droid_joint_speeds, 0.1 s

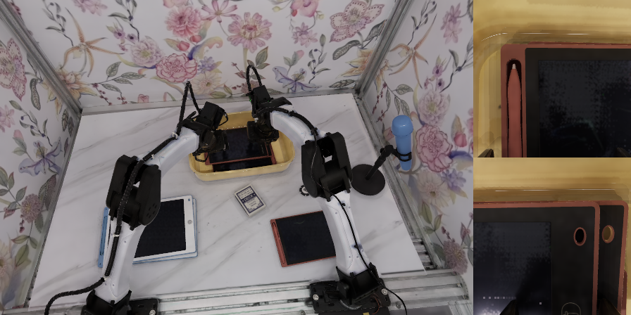R joints 19 141 122 -51 0 17, 526 -126 32, 31 10 -94, 4 -100 -9, 50. L joints -30 138 114 -39 -9 -33, 506 41 39, 47 -8 -88, 5 -99 12, 76. Camera -84 -14 847, 55 -3 -84, -8 -100 -2

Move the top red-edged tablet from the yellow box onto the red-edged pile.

[0.00, 0.04, 0.08, -0.06, 0.00, 0.00, 0.47, 0.00, 0.00, -0.03, 0.04, 0.00, 0.00, 0.18]
